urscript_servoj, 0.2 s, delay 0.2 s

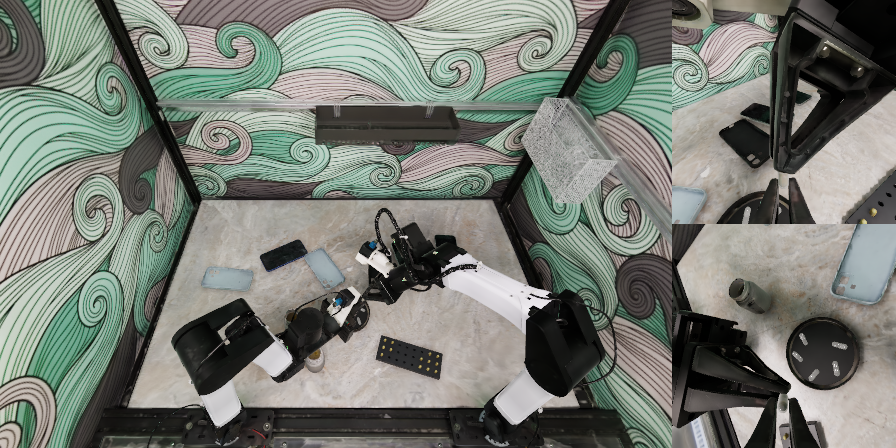R joints 32 95 68 -38 -35 -8, 271 -20 152, 1 67 -74, 75 -50 -44, 10. L joints -49 99 19 71 0 3, 260 0 128, 65 -75 -15, -76 -65 -5, 9. Camera -135 62 908, 64 0 -77, 0 -100 0
servoj([0.5638, 1.6615, 1.1912, -0.6564, -0.6040, -0.1346]) # right
rq_move(228) # right
servoj([-0.8558, 1.7291, 0.3233, 1.2426, -0.0063, 0.0446]) # left
rq_move(229) # left

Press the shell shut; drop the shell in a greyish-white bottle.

servoj([0.5659, 1.6611, 1.1900, -0.6588, -0.5977, -0.1342]) # right
rq_move(173) # right
servoj([-0.8560, 1.7272, 0.3249, 1.2041, -0.0058, 0.0416]) # left
rq_move(237) # left
